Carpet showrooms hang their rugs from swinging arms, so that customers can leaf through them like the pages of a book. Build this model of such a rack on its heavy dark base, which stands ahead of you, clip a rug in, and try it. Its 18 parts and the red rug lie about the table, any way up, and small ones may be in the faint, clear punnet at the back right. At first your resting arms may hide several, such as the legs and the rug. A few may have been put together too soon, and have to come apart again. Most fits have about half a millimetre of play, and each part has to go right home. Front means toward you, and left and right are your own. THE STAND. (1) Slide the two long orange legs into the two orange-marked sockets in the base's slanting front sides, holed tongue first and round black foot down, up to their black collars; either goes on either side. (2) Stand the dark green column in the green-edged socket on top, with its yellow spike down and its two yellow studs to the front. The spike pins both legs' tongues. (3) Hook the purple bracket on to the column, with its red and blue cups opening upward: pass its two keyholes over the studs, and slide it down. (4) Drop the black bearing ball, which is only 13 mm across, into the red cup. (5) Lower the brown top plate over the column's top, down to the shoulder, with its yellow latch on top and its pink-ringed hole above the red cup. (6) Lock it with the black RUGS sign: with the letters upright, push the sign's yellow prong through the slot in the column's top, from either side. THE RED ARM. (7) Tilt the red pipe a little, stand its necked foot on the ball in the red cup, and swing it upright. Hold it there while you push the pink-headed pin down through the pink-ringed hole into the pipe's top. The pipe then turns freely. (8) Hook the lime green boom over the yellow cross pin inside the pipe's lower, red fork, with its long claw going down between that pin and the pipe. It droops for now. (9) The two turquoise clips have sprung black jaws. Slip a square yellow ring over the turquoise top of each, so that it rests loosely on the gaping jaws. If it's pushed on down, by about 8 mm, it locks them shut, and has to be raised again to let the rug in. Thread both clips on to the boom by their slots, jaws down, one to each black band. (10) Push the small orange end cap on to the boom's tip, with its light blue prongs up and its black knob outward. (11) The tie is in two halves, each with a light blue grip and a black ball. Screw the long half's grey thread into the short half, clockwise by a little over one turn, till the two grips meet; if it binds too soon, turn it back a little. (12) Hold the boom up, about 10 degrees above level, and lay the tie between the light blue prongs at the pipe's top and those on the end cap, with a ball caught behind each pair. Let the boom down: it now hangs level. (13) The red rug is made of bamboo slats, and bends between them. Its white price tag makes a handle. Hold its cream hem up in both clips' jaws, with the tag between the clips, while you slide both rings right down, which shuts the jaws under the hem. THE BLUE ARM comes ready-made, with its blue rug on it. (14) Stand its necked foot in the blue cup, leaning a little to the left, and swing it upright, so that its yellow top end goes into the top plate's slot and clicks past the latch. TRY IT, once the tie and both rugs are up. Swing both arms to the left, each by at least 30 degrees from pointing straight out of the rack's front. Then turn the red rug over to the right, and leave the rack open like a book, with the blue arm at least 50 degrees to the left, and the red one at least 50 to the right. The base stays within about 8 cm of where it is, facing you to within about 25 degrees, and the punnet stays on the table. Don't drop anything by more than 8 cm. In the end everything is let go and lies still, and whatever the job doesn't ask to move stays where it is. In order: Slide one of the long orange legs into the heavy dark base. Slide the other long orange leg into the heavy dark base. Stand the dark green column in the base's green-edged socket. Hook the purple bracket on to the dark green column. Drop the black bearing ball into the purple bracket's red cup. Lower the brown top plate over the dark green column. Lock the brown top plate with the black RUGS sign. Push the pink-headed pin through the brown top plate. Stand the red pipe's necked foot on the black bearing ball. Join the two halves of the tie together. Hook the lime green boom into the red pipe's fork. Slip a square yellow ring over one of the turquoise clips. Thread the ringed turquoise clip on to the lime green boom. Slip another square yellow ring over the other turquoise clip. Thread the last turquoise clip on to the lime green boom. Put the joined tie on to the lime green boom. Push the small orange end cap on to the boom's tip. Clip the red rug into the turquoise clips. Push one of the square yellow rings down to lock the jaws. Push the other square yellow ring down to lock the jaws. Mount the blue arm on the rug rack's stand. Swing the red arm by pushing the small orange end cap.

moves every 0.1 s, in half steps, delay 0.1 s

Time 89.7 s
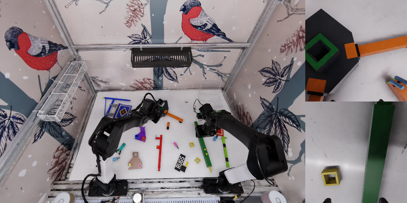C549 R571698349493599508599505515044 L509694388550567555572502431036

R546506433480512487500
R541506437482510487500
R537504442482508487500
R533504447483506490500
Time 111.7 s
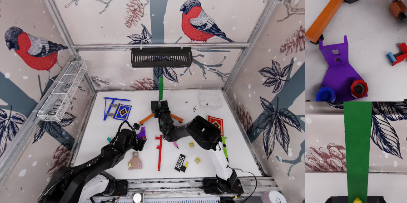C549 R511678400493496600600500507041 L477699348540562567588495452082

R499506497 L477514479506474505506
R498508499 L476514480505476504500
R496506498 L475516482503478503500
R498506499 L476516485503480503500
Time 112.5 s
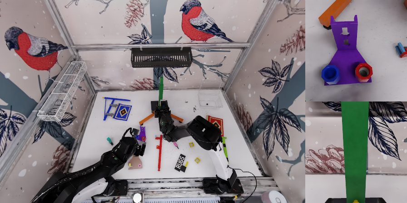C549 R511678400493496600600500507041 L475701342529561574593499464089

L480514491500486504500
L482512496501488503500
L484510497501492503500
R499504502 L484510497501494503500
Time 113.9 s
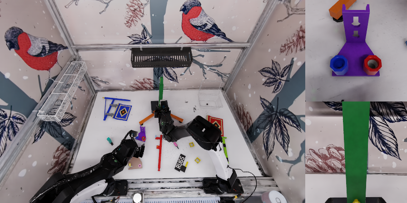C549 R511678399493496600600500507041 L472703341523561576595501470089

L517540556503500499500
L521532556
L531500553513506491500
L534482555518506489500
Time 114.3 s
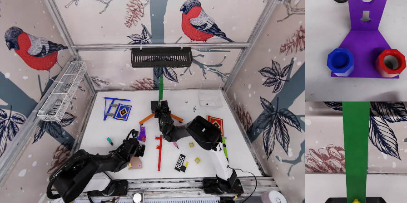C549 R511678399493496600600500507041 L472714345518567572596504473089

L532482552516506490500
L528486545512506492500
L522490538510504493500
L519488531509504495500
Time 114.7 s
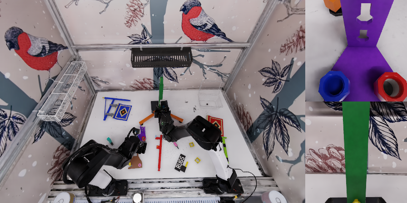C549 R511678399493496600600500507041 L474715350520564574596502472089

L518492528506504496500
L516494529506504496500
L516498529505504498500
L514496522505506498500
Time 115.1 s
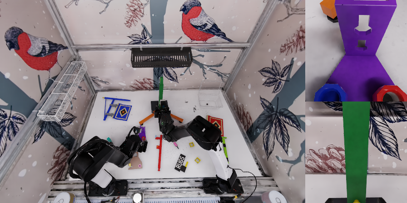C549 R511678400493496600600500507041 L475716352521563575596501473089

L515490516505506498500
L511490509503506497460
L509490509503506499460
L509490509503506499460
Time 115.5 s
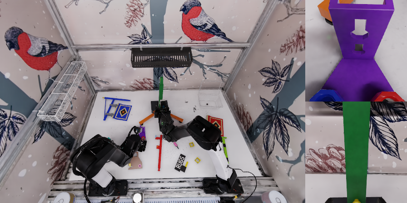C549 R511678400493496600600500507041 L476716353521562575596501472074

L509490509503504499460
L509490509503504499460
L509490509
L509490509
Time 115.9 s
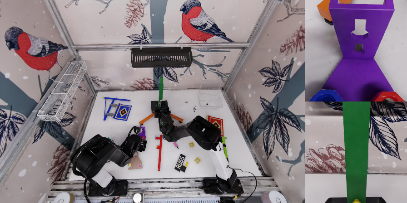C549 R511678400493496600600500507041 L476716353522562575596501471074

L507492508
L504492506
L500496504
hold
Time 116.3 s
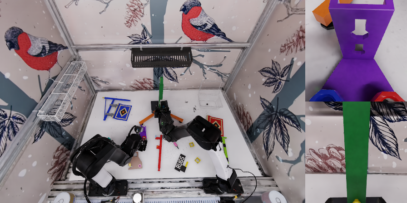C549 R511678400493496600600500507041 L477715354523562575595501470074

hold
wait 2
R518500490495486496500
R533498480491472491500
R545496468486460487500
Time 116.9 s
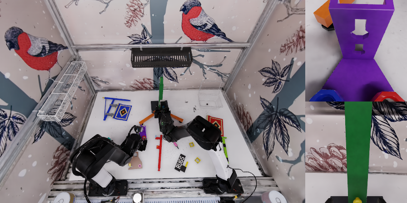C549 R511680399490498600599497510041 L477715354523561575595501470074

R548470467488454492500
R535458465491448496500
R524470461487444494500
R519486463484442491500
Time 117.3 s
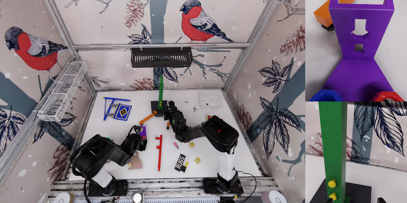C549 R522678396473507596596492527041 L477715354523561575595501470074

R516494464483440488500
R514496465482440485500 L502472501
R512498464483438484500 L504446502
R505500465483440484500 L518428513498496499490
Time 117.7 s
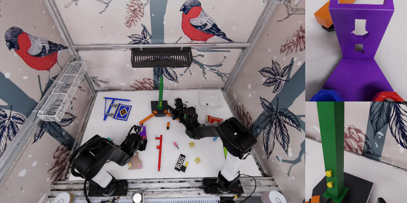C549 R528676395452516586587492549041 L477712355523561576595501470074

R501502468484444486500 L529434518490490502490
R493496473487452490500 L526468511481488507490
R493486477491454491500 L529488509475484511490
R496478480493456492500 L527496512473480512490
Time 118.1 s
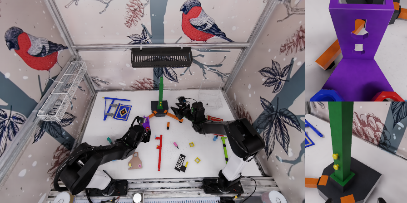C549 R531679394436528572573493568041 L484697361524557579596498472074

R500474485493458492500 L535494520475478511490
R501478487493458492500 L540502527476476509490
R499486488491456491500 L540512527475472511490
R499496488489458491500 L540518527475472511490
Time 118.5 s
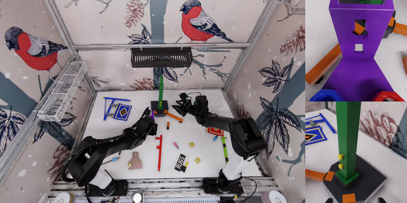C549 R533675396426532559561492579041 L493691368518563576598497480074

R499508488485458489500 L542518528475472511490
R499516488482458487500 L542514528478472510490
R500514489481458489500 L540516527478472510490
R501512487483460490500 L535520525478472510490
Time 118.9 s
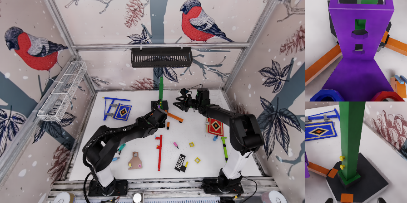C549 R533673400419538545546492588041 L504689377510569572599496491074

R502514481482462492500 L526524520479474512490
R501514478481464494500 L518526515481478513490
R502514477482468496500 L511526505483482514490
R501512474484476497500 L502526495484486515490
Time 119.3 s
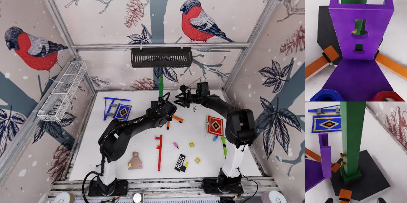C549 R534673403416544531532494595041 L512688384503573569600495501074

R501510470487482501500 L494530495487490514490
R498506471488488501500 L486532498490492513490
R498502475492492503500 L482532501492494512490
R497498481494494504500 L484530506492494512490
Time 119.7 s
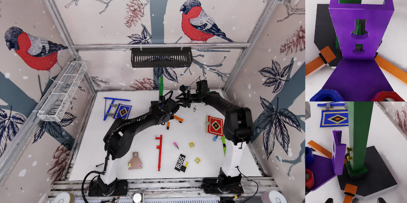C549 R534675401415547524526497597041 L514689386500575566600496504074

R497496483496494505500 L485526509493494510490
R498496486496494505500 L483526512494494508490
R500496491 L482526510493496510490
R500498496 L485526504493496510490
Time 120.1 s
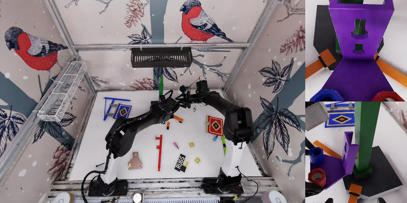C549 R534675400414547521523500597041 L514689388499575566600496506074

L489524500494498508490
L490524493493498510490
L488524492493498510490
L488524492493498510490
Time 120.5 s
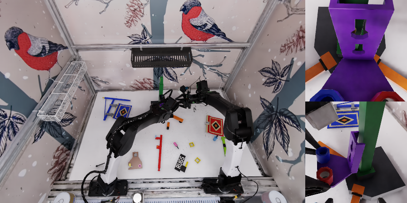C549 R534675399413546520523501597041 L513690389498575566600496506074

L488524492493498510490
L490520493494498508490
L491514496498498505490
L495504498
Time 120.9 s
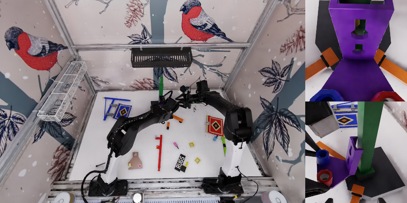C549 R534675399413546520522501597041 L513693388496577564600500507074

hold
hold
hold
hold
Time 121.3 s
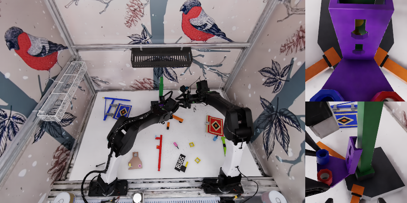C549 R534674399413546520522501597041 L512693389495577564600501507074

hold
L502502495499498502490
L504504491499496502490
L502504490
L503502493
L505502494
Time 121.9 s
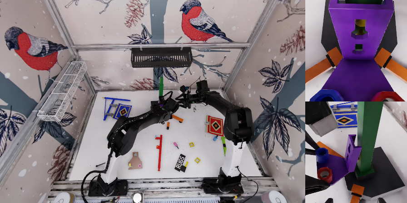C549 R534675399413546520522501597041 L511693388493577564600501509074

L506502496
L506502496
L506502496
L506502496
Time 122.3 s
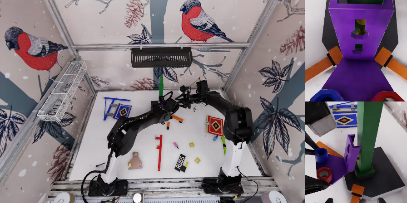C549 R534675399413546520523501597041 L511693388492577564600502510074

L505500498
hold
hold
hold
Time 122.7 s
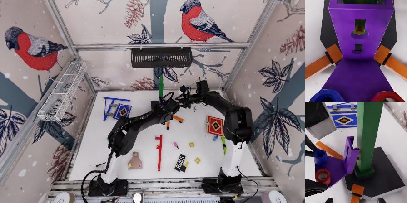C549 R534675399413546520523501597041 L512693387493577563600502510074

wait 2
L498502505
L496502509
L497500512
L496500514
L498498514498500499490
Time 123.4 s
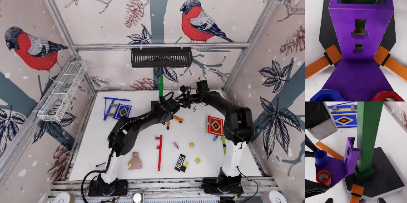C549 R534675399413546520523500597041 L512693388493577564600502510074

L496500514
L495500511
L492500507
L491500505
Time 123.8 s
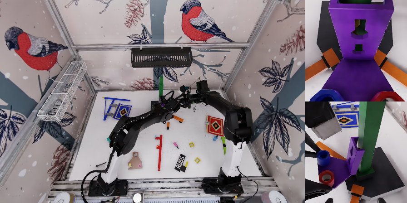C549 R534675399413546520523500597041 L513693389493577564600501510074

L492500507
L492502507
L492504507
L492506507
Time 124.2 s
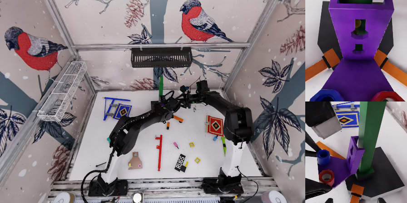C549 R534675399413546520523500597041 L513692389492577564599501510074

L492508507
L492510507
L494510508
L494508508
L494508508
L494502508
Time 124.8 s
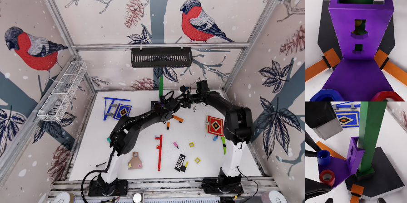C549 R534675399413546520523500597041 L513693389492577563599502510074

L493500510
L493498510
L495496511
L495496511
L495496511
L495498511
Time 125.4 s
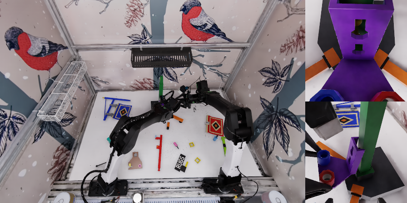C549 R534675399413546520523500597041 L513693389492577563599502510074

L494500513
L494502513
L496504514
L496504514
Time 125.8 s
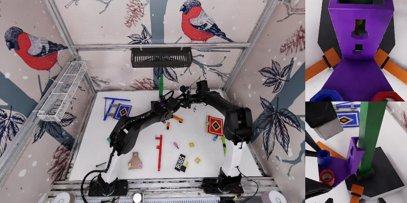C549 R534675399413546520523500597041 L513693389492578562600502509074

L496506514
L496504514
L496504514
L496502514
L495500515
L495500515
L495500515
L496500514
L496500514
L496500514
L498500514
L498500514
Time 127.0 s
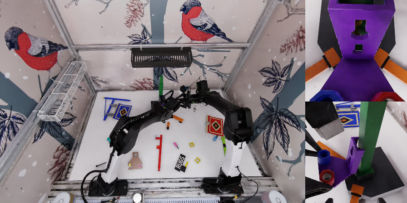C549 R534675399413546520523500597041 L512693389493578562600502509074

L498498514
L496498514
L497496512
L497498512
L498496504
L500494500499498497490
L501494494
L501494494
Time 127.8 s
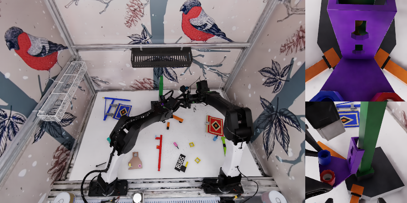C549 R534675399413546520523500597041 L512694390493579562600502509074

L499494487496498498490
L499492482495498498490
L500490476493498497490
L500492476493498497490
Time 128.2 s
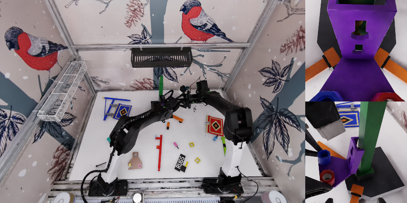C549 R534675399413546520523500597041 L512693389493579561600502509074

L501492478495498498490
L503490479
L505488480
L505488480
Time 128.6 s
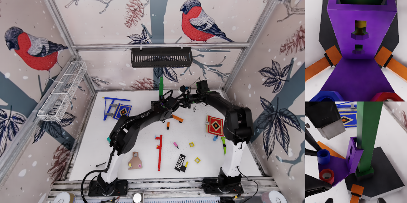C549 R534675399413546520523500597041 L512694389492580560600502509074

L505488480
L506488483
L506486487
L504484491
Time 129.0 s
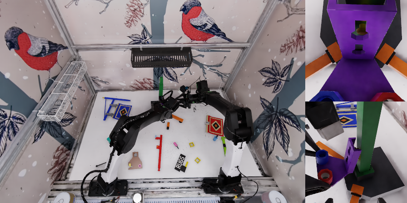C549 R534675399413546520523500597041 L511695388492581558599503511074

L505482494
L506484496
L505490498
hold
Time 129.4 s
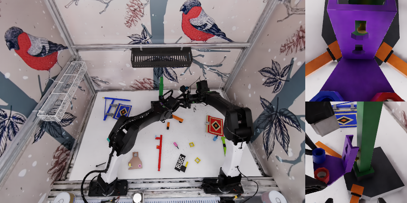C549 R534675399413546520523500597041 L511692387493581558599501511074

L502504501
L500506500
L500504500
L500504500
L500504500
L500504500
L500504500
L500504500
L500504500
L500504500
L500504500
L500504500
L500504500
L500504500
L500504500
L498504499
L500504500
L500504500
L500504500
L500504500
L500504500
hold
L498504499
L498508504
L499512506502502501490
L499512506
L500514504
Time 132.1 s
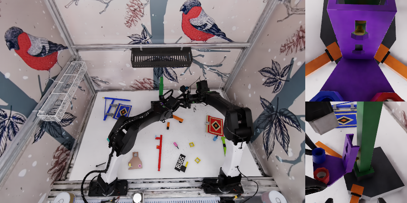C549 R534675399413546520523500597041 L512692387494580559599500510074

L498510504
L497508503
L497510501
L496510500
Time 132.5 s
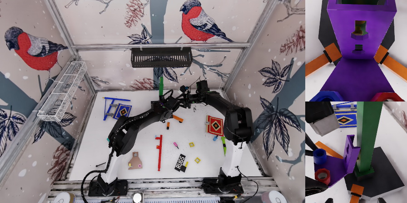C549 R534675399413546520523500597041 L512692388494580560599500510074

L496510500
L496508500
L497506501
L497504503
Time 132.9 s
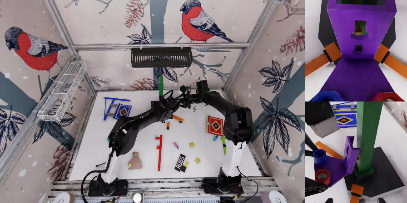C549 R534675399413546520523500597041 L512693388494580560600501509074

L497504501
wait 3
L499498502
L498496504502498501490
L499496502
L499496502
L497496503
L497496503
L498496504
L499496502
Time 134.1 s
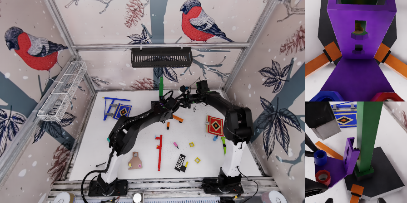C549 R534675399413546520523500597041 L512694388493580560600501509074

L499496502
hold
hold
hold
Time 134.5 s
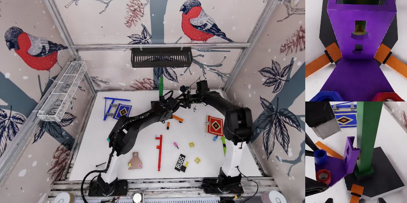C549 R534675399413546520523500597041 L512693388493580560600502510074

L500498504
L499496508
L500496511
L501494512
L502492514
L501492513502500496490
L499490513
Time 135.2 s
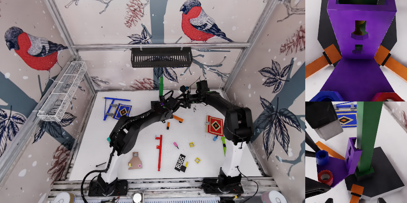C549 R534675399413546520523500597041 L512694389493579560600502510074

L499490508
L499490508
L501490507
L501492507
L501492507
L503494508
L503498508
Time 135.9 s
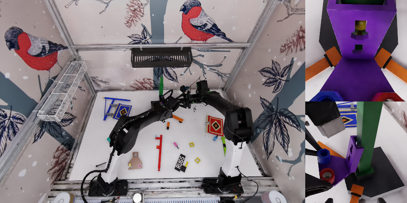C549 R534675399413546520523500597041 L512693390493579560599501510074

L502502505
L503506503
L503506503
L503504503
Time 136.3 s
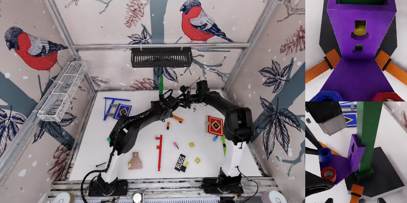C549 R534675399413546520523500597041 L512693390493579561599501510074

L503502503
L503498503
L503496503
L501494503
L502496501
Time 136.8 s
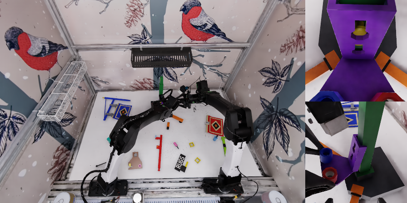C549 R534675399413546520523500597041 L512693391493579561599501510074

L502496501
L500498500
L500500500
L500504500
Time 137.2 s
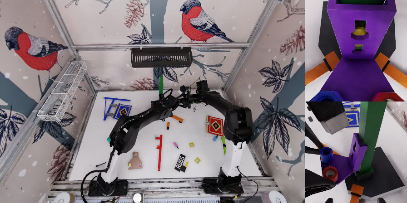C549 R534675399413546520523500597041 L512692391493579561599501510074

L499506502
L499508502
L501508503
L501508503
L501508503
L500504504
L500502504
hold
L501498503
L504496502
L504496502
